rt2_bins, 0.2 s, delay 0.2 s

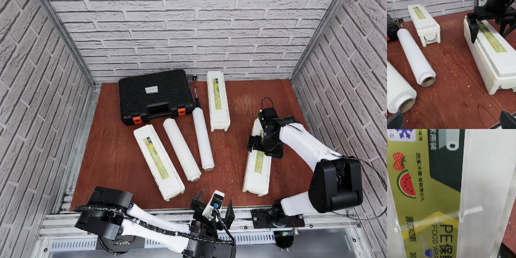R 254 -273 74, 5 -2 -100, -29 -96 1, 96. L 57 -50 142, 86 -38 -35, -41 -91 -2, 97. Camera -98 44 878, 51 -3 -86, -4 -100 1

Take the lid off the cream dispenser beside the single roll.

0 128 128 128 128 128 128 132 128 128 128 128 128 128 0
